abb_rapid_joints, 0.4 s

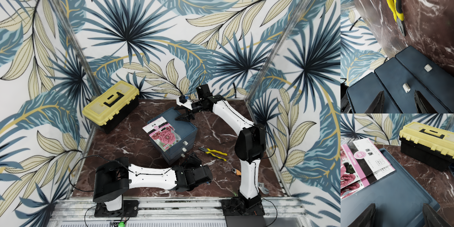R joints 21 121 110 -45 -55 -55, 416 12 236, -2 90 -44, 100 5 6, 69. L joints -80 96 60 -16 -51 68, 204 -59 143, 82 -21 -52, -37 51 -78, 40. Camera -114 62 894, 63 -2 -78, -1 -100 1
T_ROB_R: MoveAbsJ [21.3,120.7,109.8,-44.7,-55.0,-54.6], vmax, fine, tool0;
T_ROB_R: g_MoveTo 68.9;
T_ROB_L: MoveAbsJ [-79.7,96.5,60.5,-15.7,-51.2,67.9], vmax, fine, tool0;
T_ROB_L: g_MoveTo 40.4;

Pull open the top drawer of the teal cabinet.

T_ROB_R: MoveAbsJ [21.5,122.0,109.6,-47.2,-53.7,-54.5], vmax, fine, tool0;
T_ROB_R: g_MoveTo 69.5;
T_ROB_L: MoveAbsJ [-79.1,93.1,66.8,-24.6,-53.6,67.9], vmax, fine, tool0;
T_ROB_L: g_MoveTo 45.6;
